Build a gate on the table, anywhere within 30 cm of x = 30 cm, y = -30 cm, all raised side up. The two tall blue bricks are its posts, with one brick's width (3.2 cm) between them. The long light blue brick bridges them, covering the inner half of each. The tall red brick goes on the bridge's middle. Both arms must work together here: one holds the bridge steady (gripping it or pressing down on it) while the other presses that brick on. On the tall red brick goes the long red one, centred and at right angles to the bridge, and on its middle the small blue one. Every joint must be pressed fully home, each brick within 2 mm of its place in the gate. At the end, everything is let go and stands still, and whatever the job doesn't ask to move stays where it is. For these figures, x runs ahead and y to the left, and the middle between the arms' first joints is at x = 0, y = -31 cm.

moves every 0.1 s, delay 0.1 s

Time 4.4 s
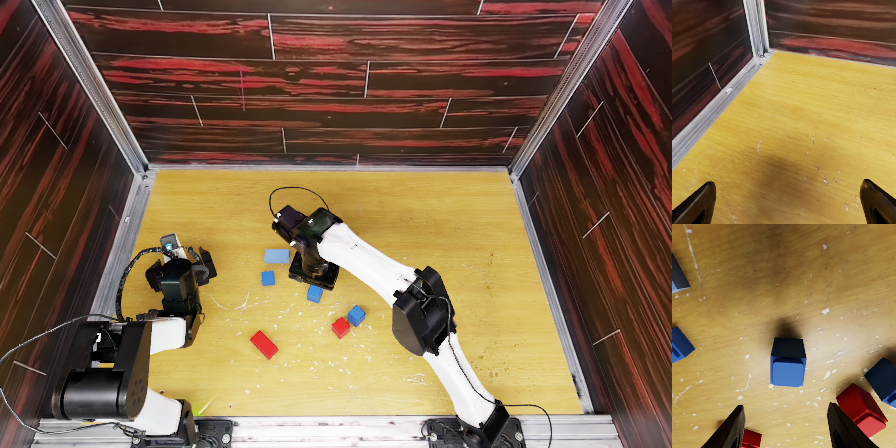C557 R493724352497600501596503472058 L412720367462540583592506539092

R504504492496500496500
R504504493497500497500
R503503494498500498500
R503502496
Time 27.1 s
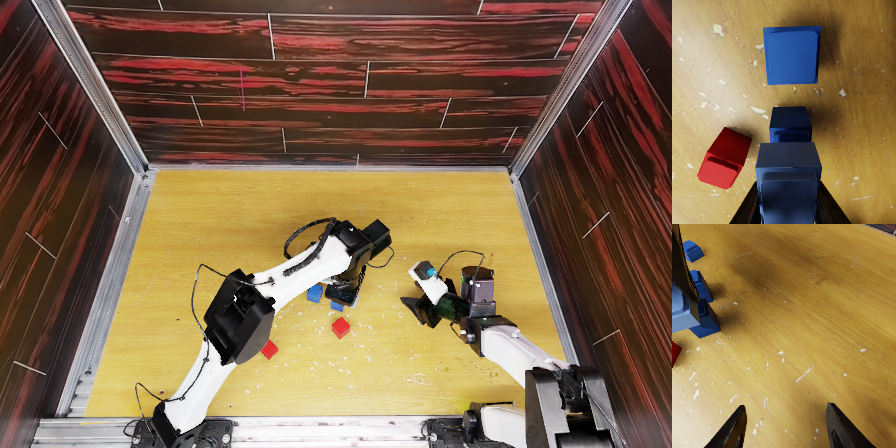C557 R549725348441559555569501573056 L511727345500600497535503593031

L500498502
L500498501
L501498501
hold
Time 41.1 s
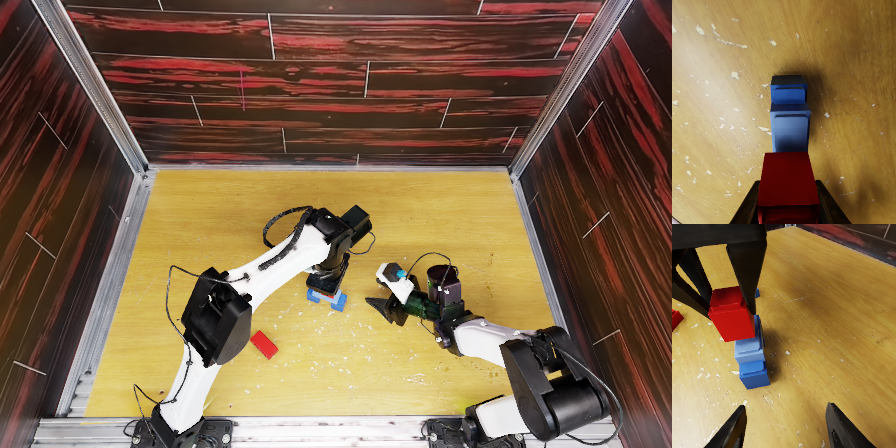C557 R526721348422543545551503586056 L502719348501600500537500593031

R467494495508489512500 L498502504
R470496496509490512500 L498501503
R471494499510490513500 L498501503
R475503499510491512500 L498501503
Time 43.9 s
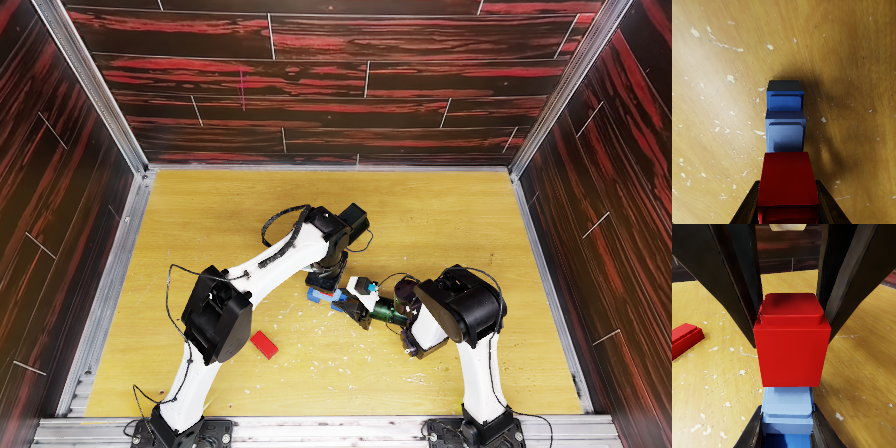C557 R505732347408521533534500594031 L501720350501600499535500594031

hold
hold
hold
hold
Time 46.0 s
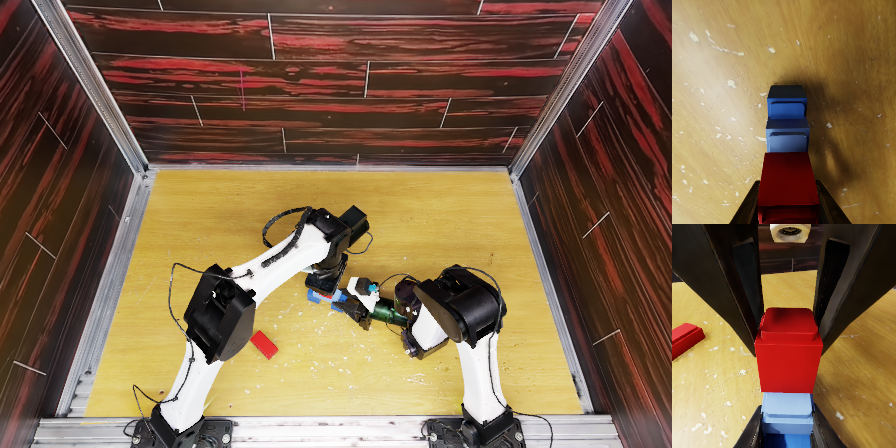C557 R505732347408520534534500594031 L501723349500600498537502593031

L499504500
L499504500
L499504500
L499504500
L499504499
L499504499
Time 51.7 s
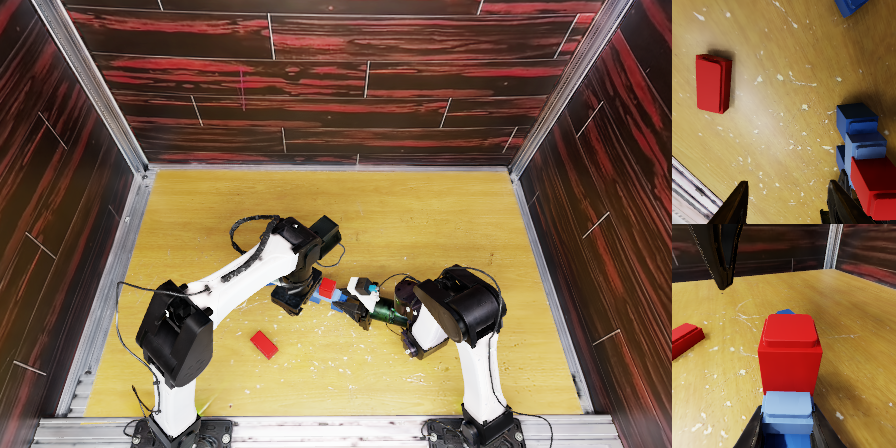C557 R505732347408520534534500594031 L484716334495600491550510586049

L476508485507513495500
L476508485507513495500
L479508488507512495500
L482507491506511496500
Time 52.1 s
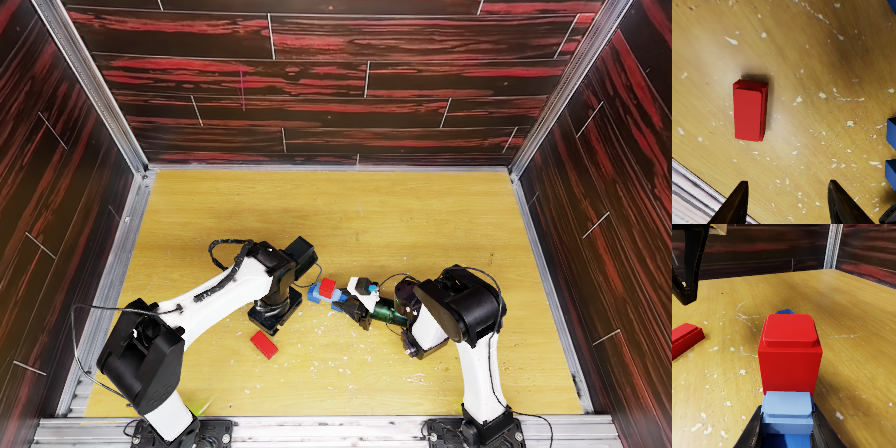C557 R505732347408520534534500594031 L473722325496600492560509580049

L486505495506509496500
L490503497506508497500
L493501499505506497500
L496501501505505498500
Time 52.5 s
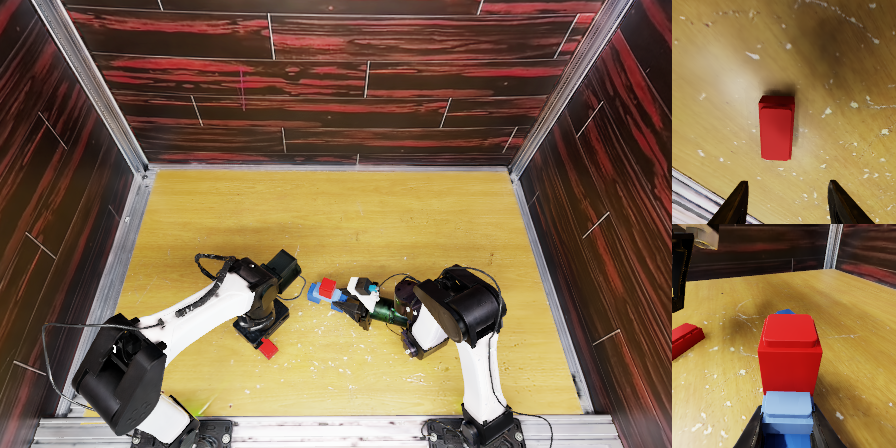C557 R505732347408520534534500594031 L468725321498600493566507575049

L497502502505503498500
L498503502504502498500
L498502502504501498500
L498501503505501498500
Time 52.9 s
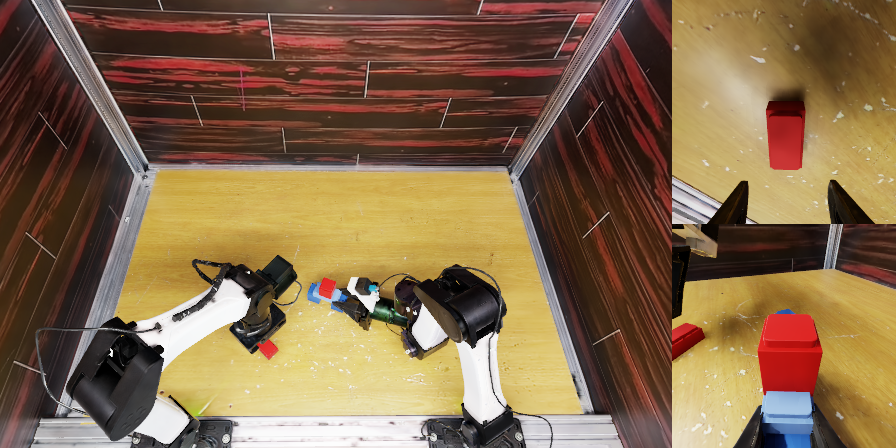C557 R505732347408520534534500594031 L466728320498600494568506573049

L498501503505501498500
L499499503504501499500
L500497505504500499500
L501496505504500499500
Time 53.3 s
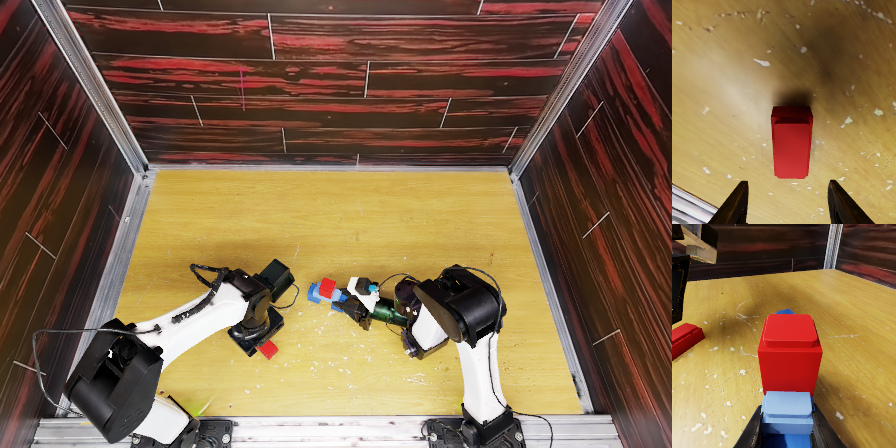C557 R505732347408520534534500594031 L465730319499600494569505572049

L501495505504500499500
L500495504504500499500
L500495504503500499500
L500495503503500499500
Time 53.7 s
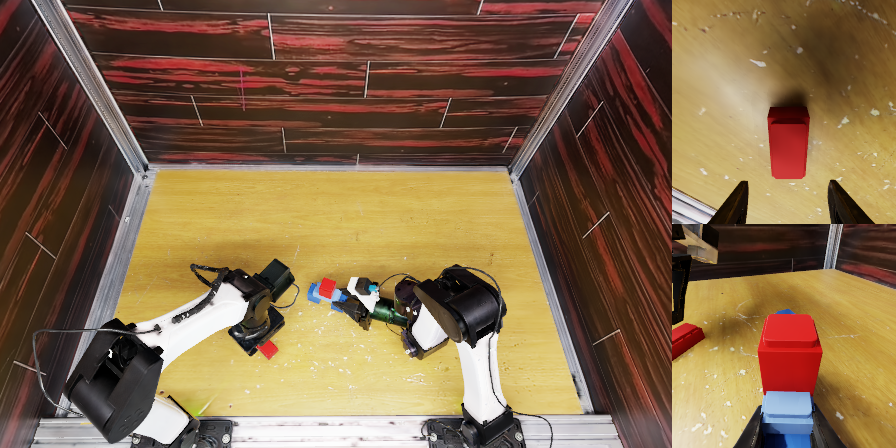C557 R505732347408520534534500594031 L465730319499600495569504572049

L500495503503500500500
L500497503
L500499502
hold
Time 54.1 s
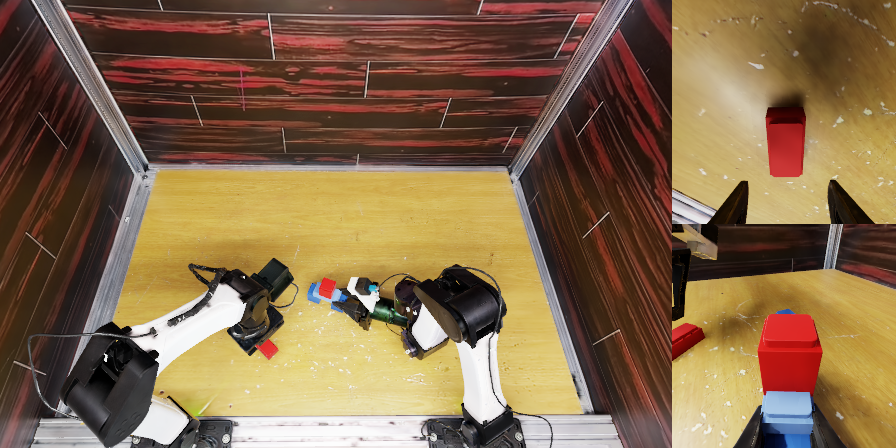C557 R505732347408520534534500594031 L465729320500600497569502572049

hold
hold
hold
L499511499
L498522499500498500500
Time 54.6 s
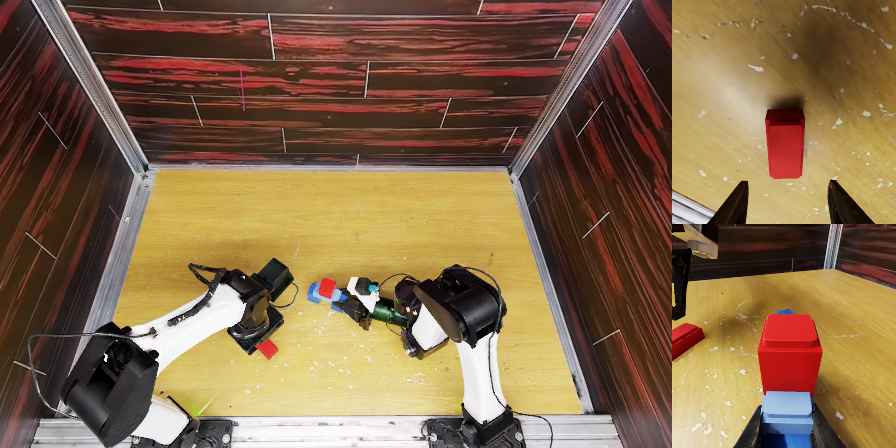C557 R505732347408520534534500594031 L465729320499600498569502572049

L497531498
L499533499
L501528502
L502523503
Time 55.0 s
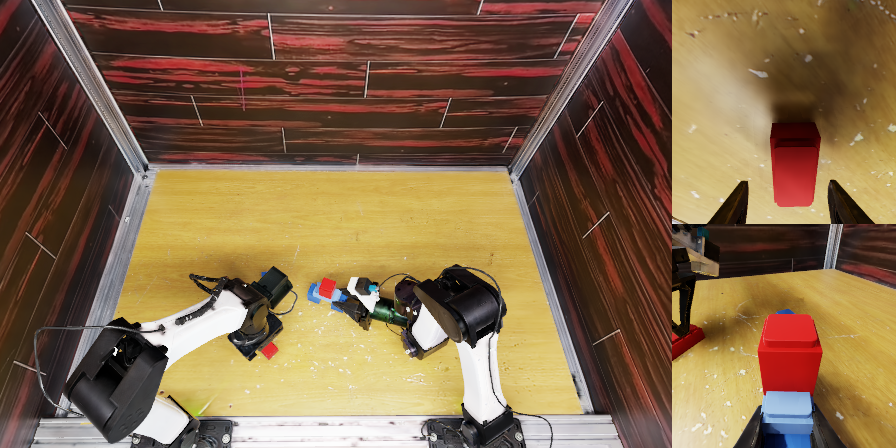C557 R505732347408520534534500594031 L464737319499600497569503572049

L502514503
L501510502
L499507500
L498507498
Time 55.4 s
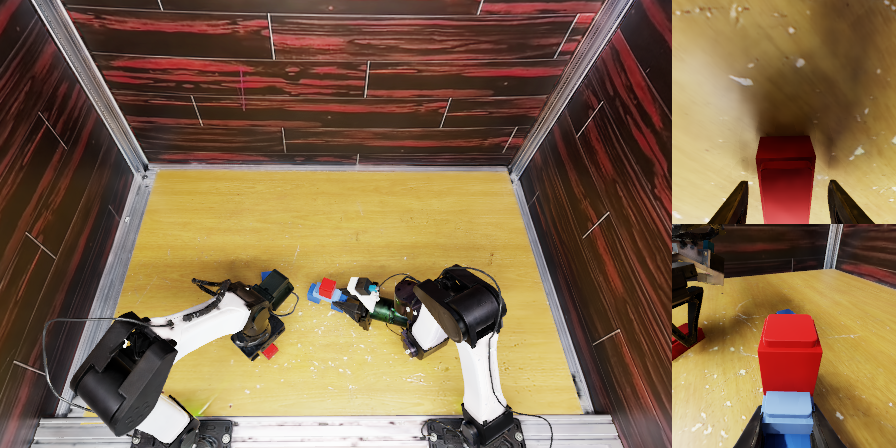C557 R505732347408520534534500594031 L465740320501600499569500573049

L497507497
L497507496497499501500
L497506496
L498503498
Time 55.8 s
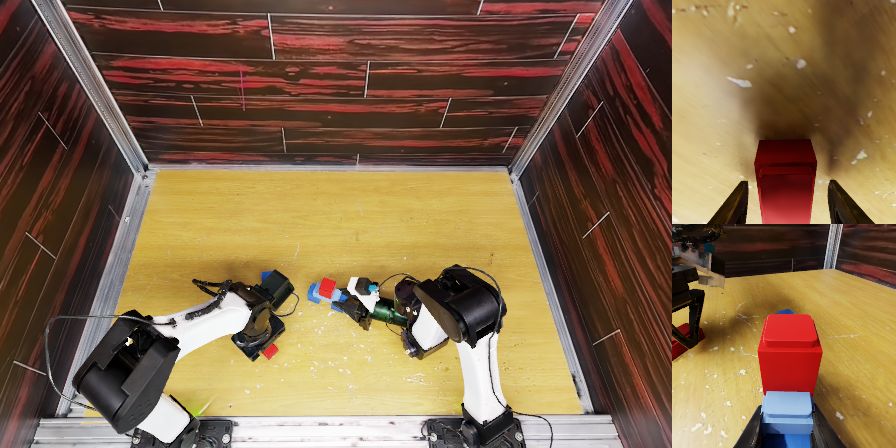C557 R505732347408520534534500594031 L465741320500600499569501573049

L499501499499499500460
L500500500500500500460
L501500499500500500469
L501500499500500500470
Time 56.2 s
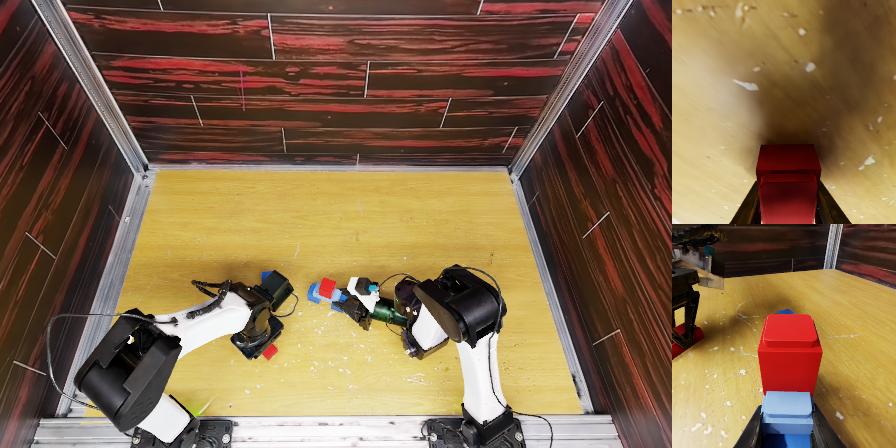C557 R505732347408520534534500594031 L464741320499600498568502573031

L501500500500500500470
hold
L501489499
L500478500
L500457500
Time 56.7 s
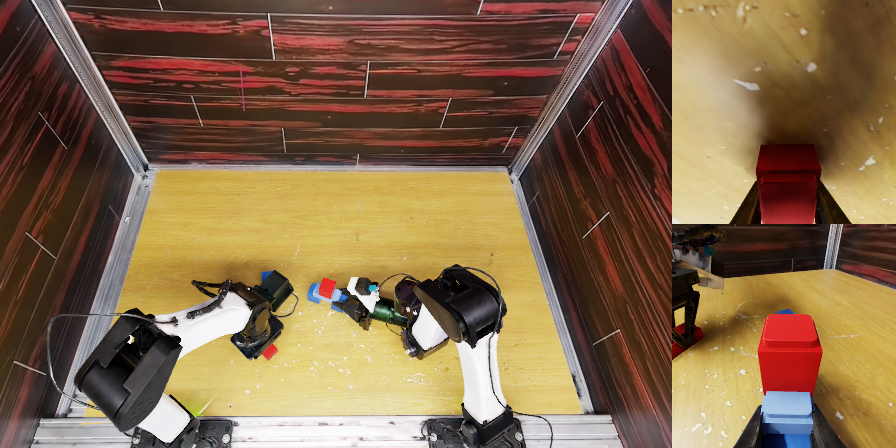C557 R505732347408520534534500594031 L464741319499600497568503573031

L502439502
L503433502502505498490
L499437497500509500490
L498449493497516502490
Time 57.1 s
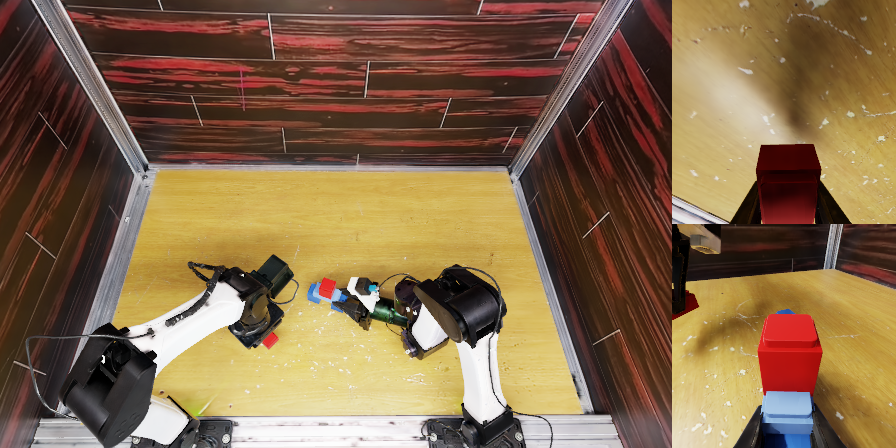C557 R505732347408520534534500594031 L466725322501600501568499573031

L499455494497522502490
L507460500498527502490
L514463505498530501490
L521473511498532501490
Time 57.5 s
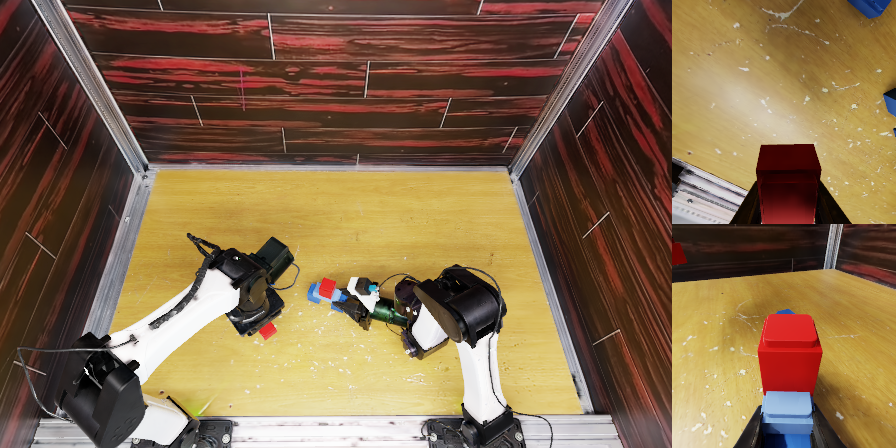C557 R505732347408520534534500594031 L468712324500600500580499560031

L524483514498532502490
L526492515498532501490
L529495517499532500490
L530497520500533500490
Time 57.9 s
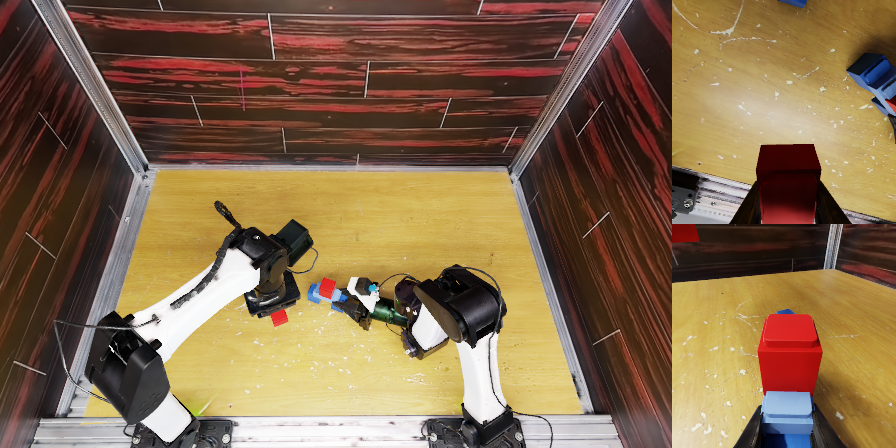C557 R505732347408520534534500594031 L475708330499600499594502535031

L532498521500533499490
L533498521500533499490
L532499521500532499490
L532499521501532498490
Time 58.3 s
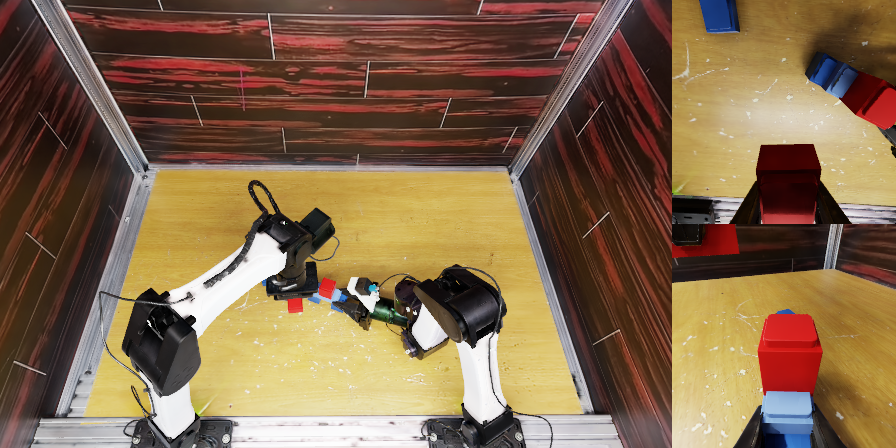C557 R505732347408520534534500594031 L485709338498600499600502507031

L530499519500531498490
L522497512500524499490
L520497510500520499490
L517498507499517499490
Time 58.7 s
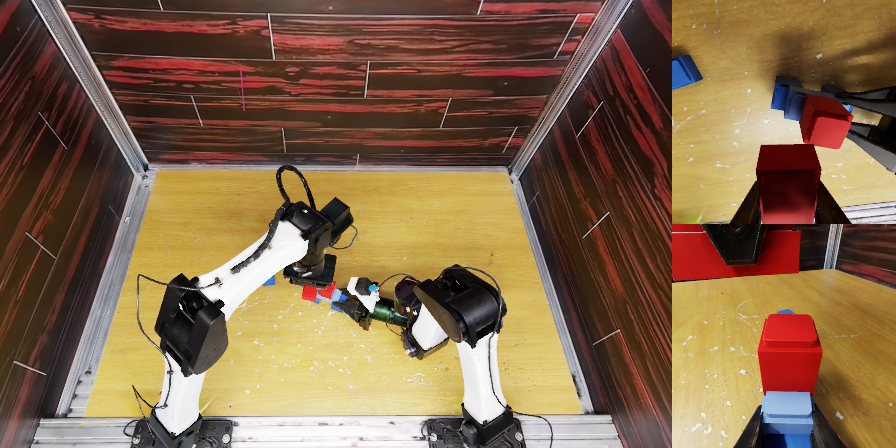C557 R505732347408520534534500594031 L493711345498600500598502482031

L518498508500516499490
L515499506500513499490
L512501503499510499490
L510501502499507499490
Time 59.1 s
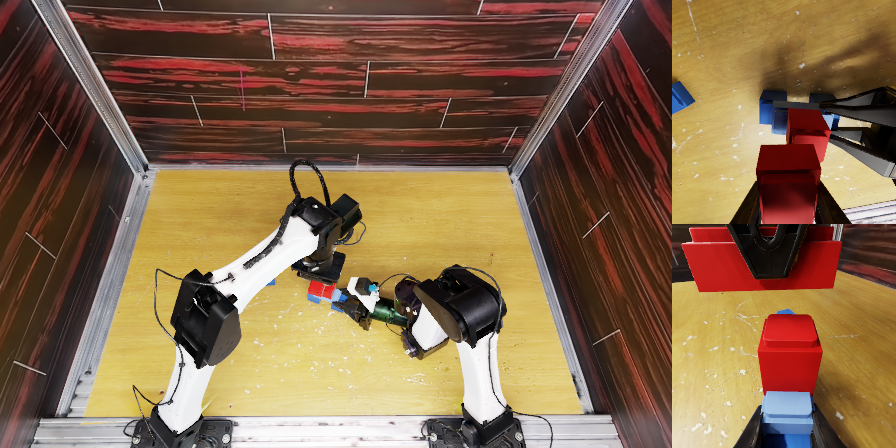C557 R505732347408520534534500594031 L497712348498600500596502470031

L509502502500505498490
L509503502500504498490
L510503503500504498490
L512505504500504498490
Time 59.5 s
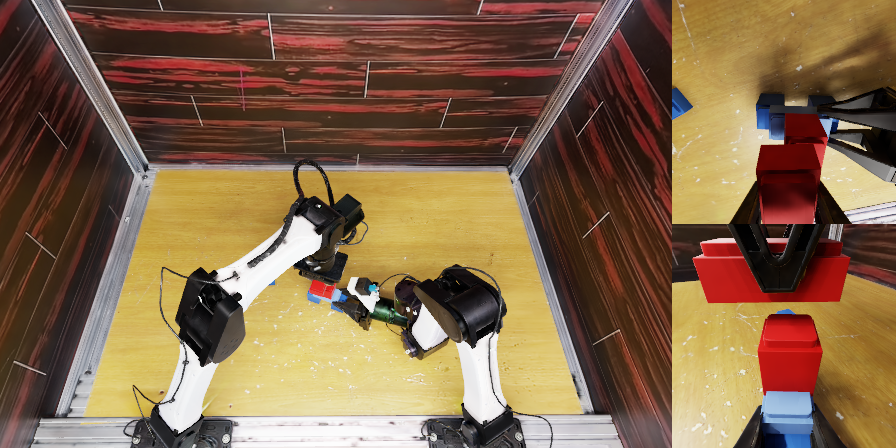C557 R505732347408520534534500594031 L498713348497600499595502468031

L511503504500504497490
L510499503501504497490
L509496502502504497490
L509495502502503497490
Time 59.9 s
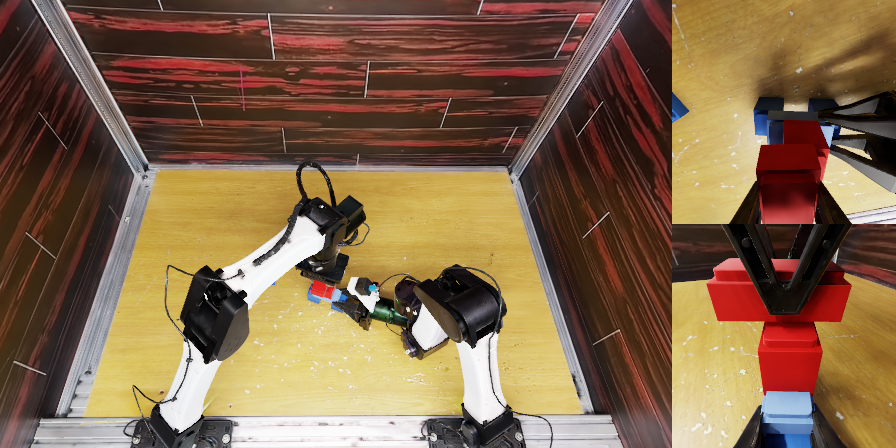C557 R505732347408520534534500594031 L498715349496600498594503467031

L509495502501503497490
L509495501501503497490
L507496501501502497490
L504500500
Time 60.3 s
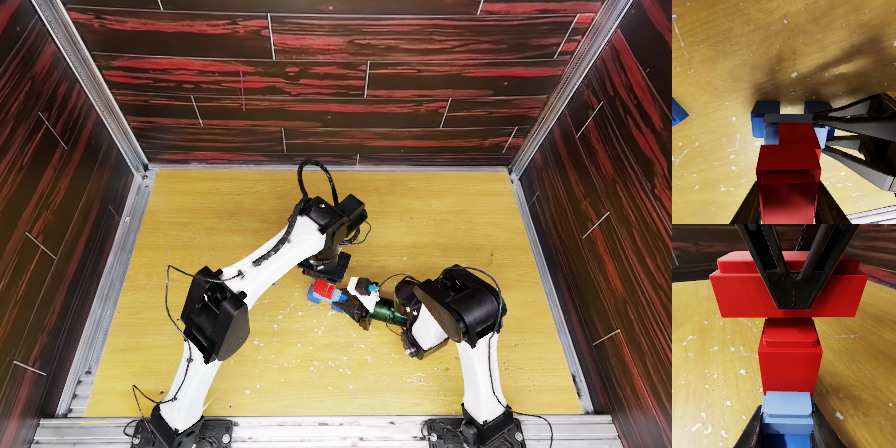C557 R505732347408520534534500594031 L500714350498600500594502466031

L502500500
hold
hold
hold
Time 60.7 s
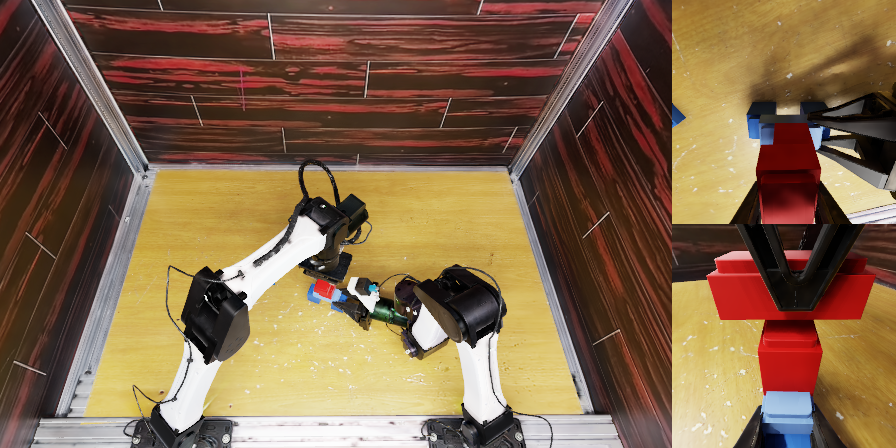C557 R505732347408520534534500594031 L500714349499600500594501465031

L502503500
L504505499
L505505499
L503505498
L501505498
L500503499
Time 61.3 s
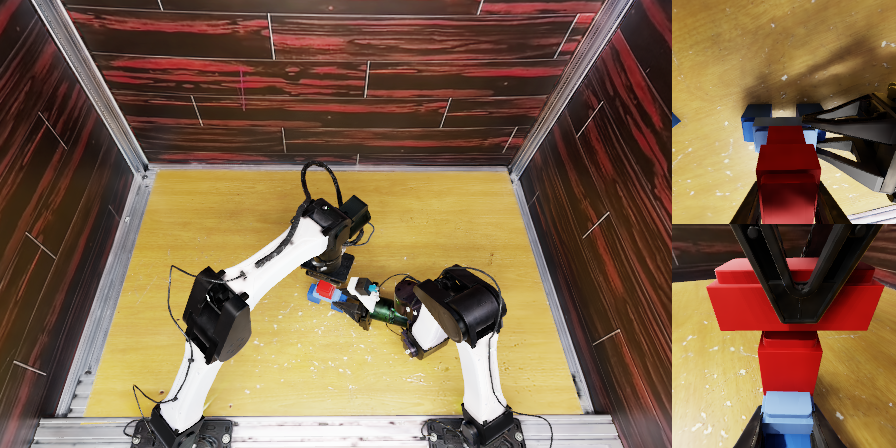C557 R505732347408520534534500594031 L502715349500600500593501464031

L499503499
L499503499
L499503499
L499503499
L499503499
L499502499
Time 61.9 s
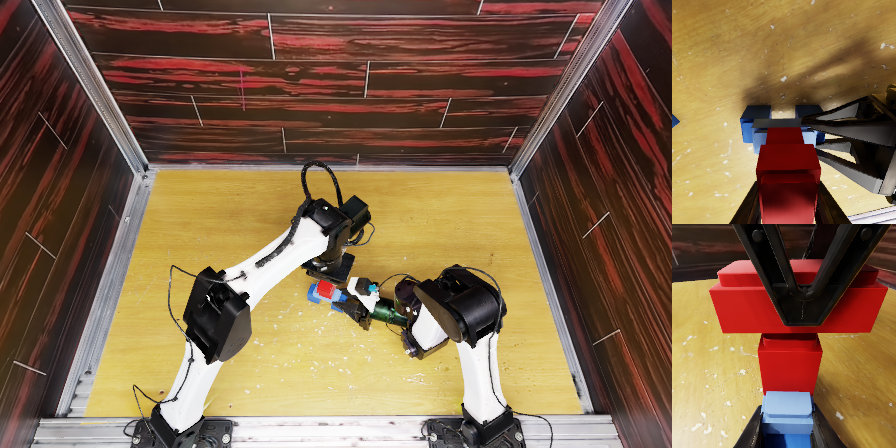C557 R505732347408520533534500594031 L502715349500600500593500464031

L499502499
L499504499499501501490
L499506499
L499508499498501502490
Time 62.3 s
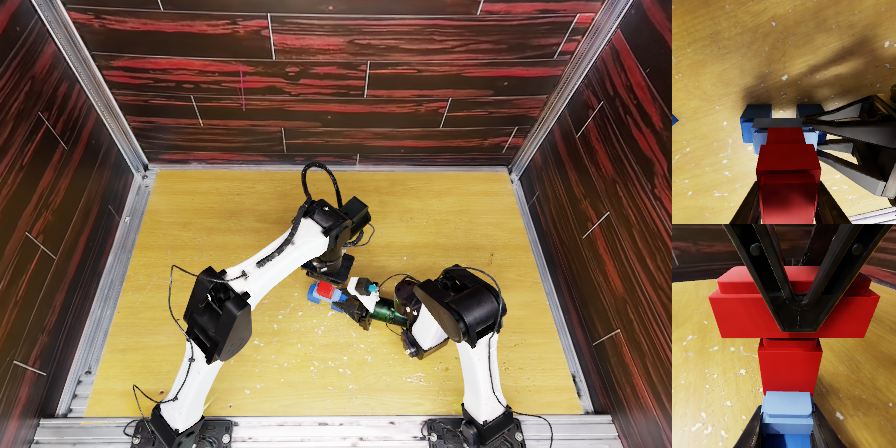C557 R505732347408520533534500594031 L502716349499600500594501465031

L500506500
L500504500
L500504500
L500504500
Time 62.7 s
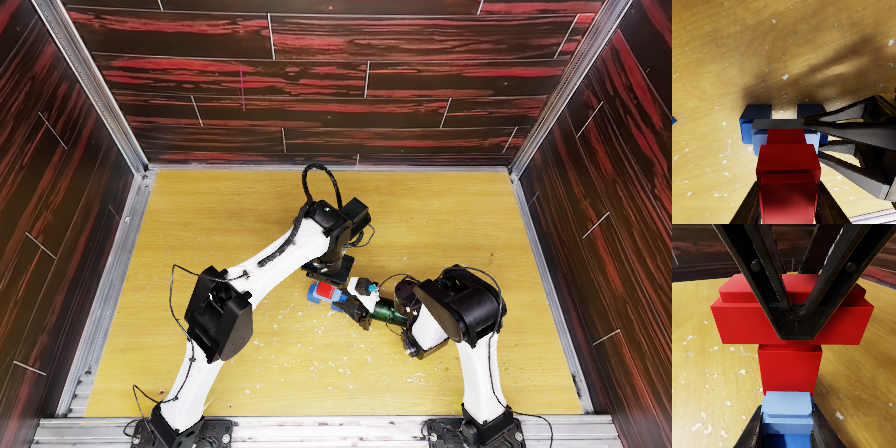C557 R505732347408520533534500594031 L502716349498600499594501465031

L500504500
L500504500
L500504500
L500504500
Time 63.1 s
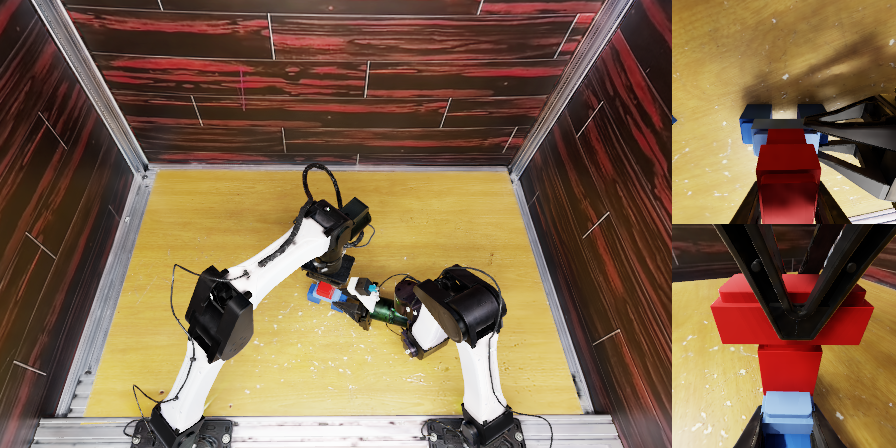C557 R505732347408520533534500594031 L502716349498600499594501465031

L500504500
L499509498498501502490
L497515497497501503490
L497518496496501504490
L496521495495501504490
L495525494494501505490
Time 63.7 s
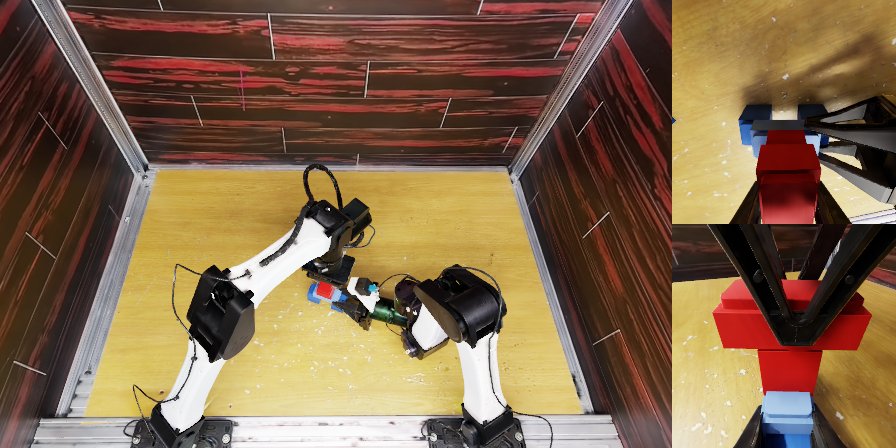C557 R505732347408520533534500594031 L502717349497600498594502465031

L494529493493501506490
L493533492493501507490
L491538491492501508490
L491537491492501508490
L492537491492501508490
L494527493494501506490
L496517496496501503490
L498509497498501502490
L500501499500501500490
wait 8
L500502499500501500516
L499502499500501500516
L500502499500501500515
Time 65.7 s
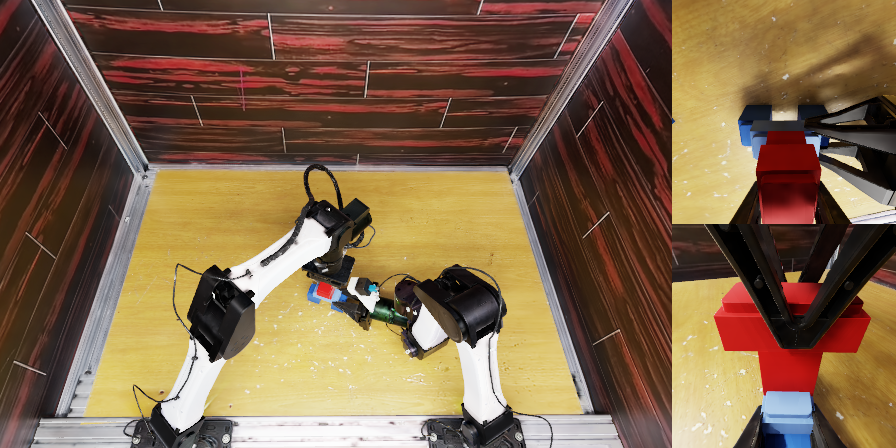C557 R505732347408520533534500594031 L502718349497600498594502465038

hold
L500495501
L500495501
L500484501
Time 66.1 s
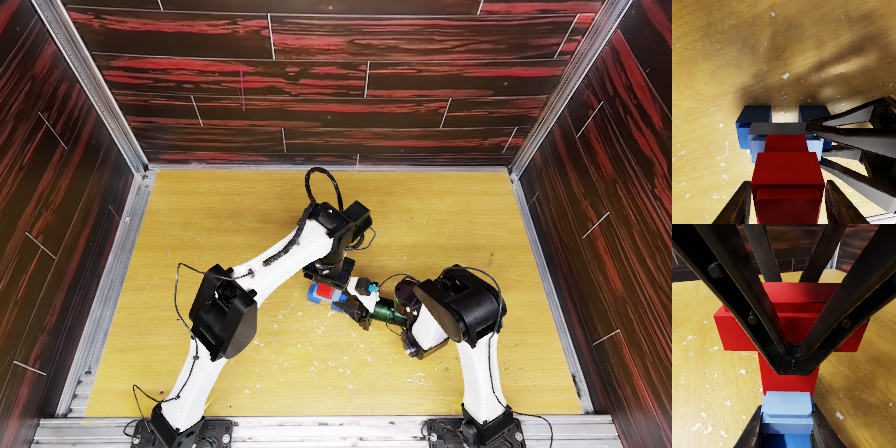C557 R505732347408520533534500594031 L502719349496600497593502464046

L500474500502501498500
L498457501505500495500
L496447502507499493500
L487446503506496494500
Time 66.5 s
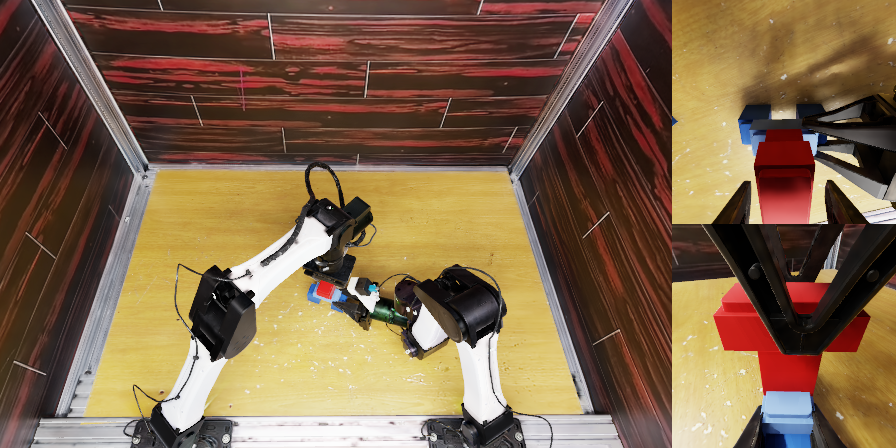C557 R505732347408520533534500594031 L502716349498600498593502464046

L480445507506492495500
L468464510504488497500
L458484512501485499500
L465493508500487499500
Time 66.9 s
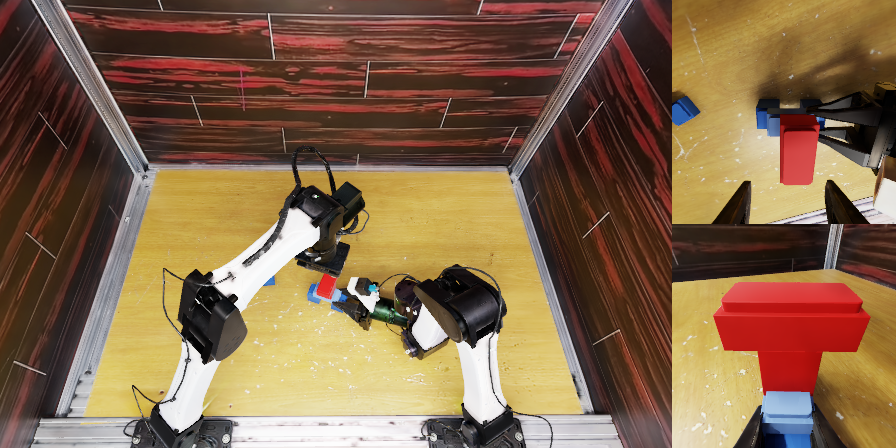C557 R505732347408520533534500594031 L497706351501600502595500468046

L470502510500486500500
L473506512501486499500
L469510513500484500500
L466511515501482499505
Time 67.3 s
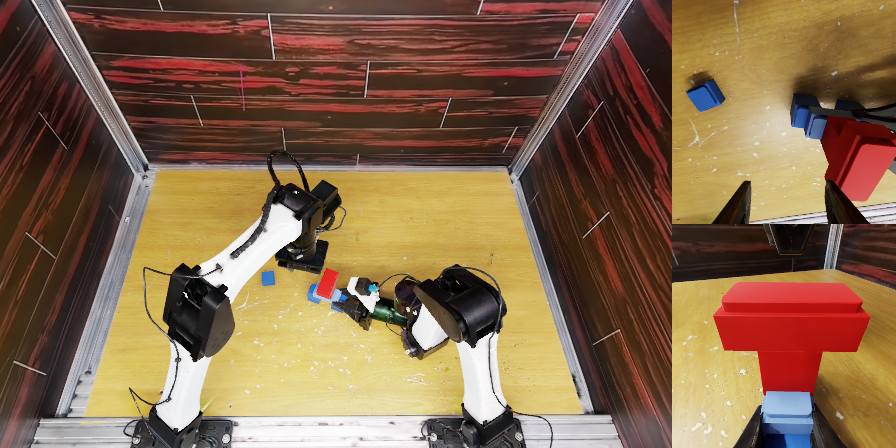C557 R505732347408520533534500594031 L486711353497600496598502480046

L465510518503481498505
L466511517504482498500
L479501514506487497500
L481500515507488497500
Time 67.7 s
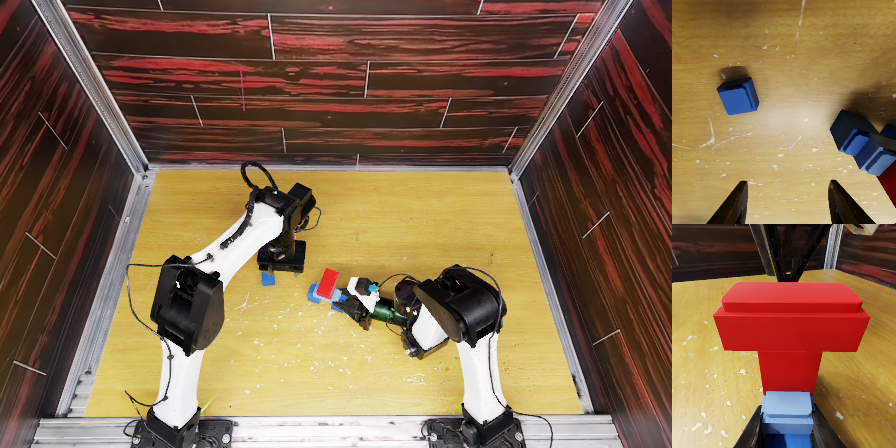C557 R505732347408520533534500594031 L474720356495600491600505497050

L483499515507488497500
L481501514506488497500
L480501514506488497500
L485497512506490498500
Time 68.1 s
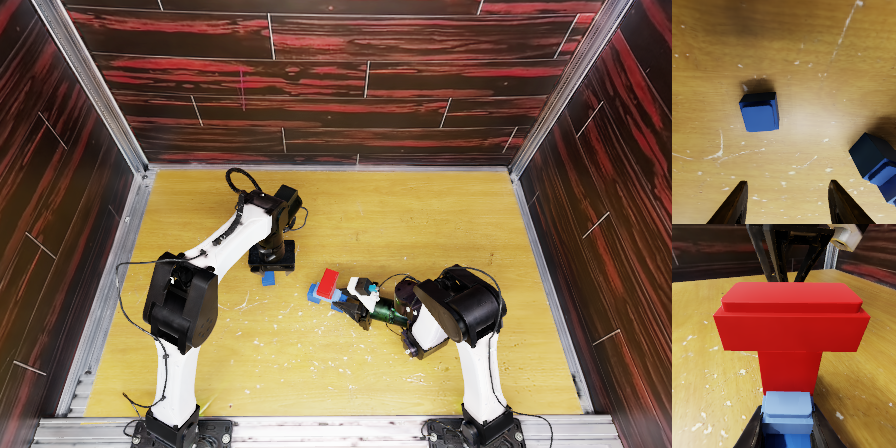C557 R505732347408520533534500594031 L469725358496600492600504506050

L490496510506493498500
L494494509506495498500
L494495507505496498500
L493494507505496498500
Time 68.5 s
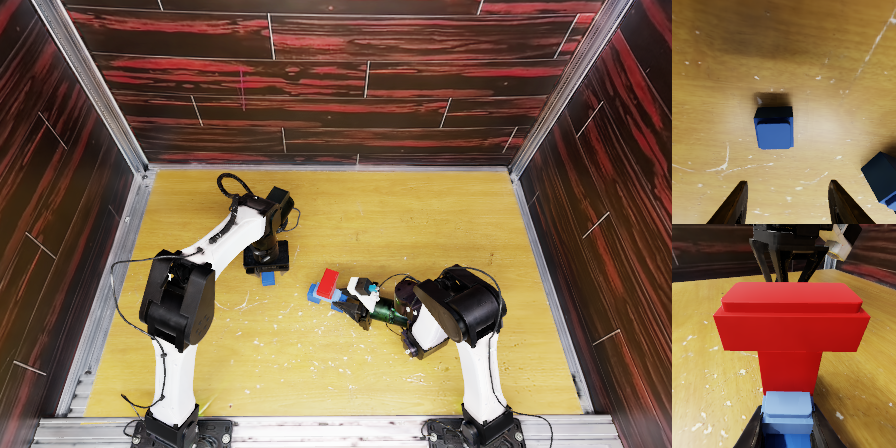C557 R505732347408520533534500594031 L466729359497600493599504510050

L494494507505496498500
L494495507504496498500
L494494507504497498500
L495492506504497499500
